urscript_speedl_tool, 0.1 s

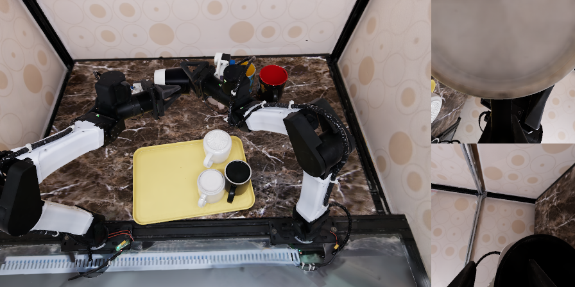R -91 575 589, -79 -2 62, 8 99 12, 53. L -118 585 518, 80 22 56, -1 -93 37, 14. Camera 821, -1 86 51, 100 1 0

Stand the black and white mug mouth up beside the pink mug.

speedl(in_tool([0.000, 0.000, 0.000, 0.00, 0.00, 0.00]), a=5) # right
rq_move(218) # right
speedl(in_tool([0.000, 0.000, 0.000, 0.00, 0.00, 0.00]), a=5) # left
rq_move(255) # left
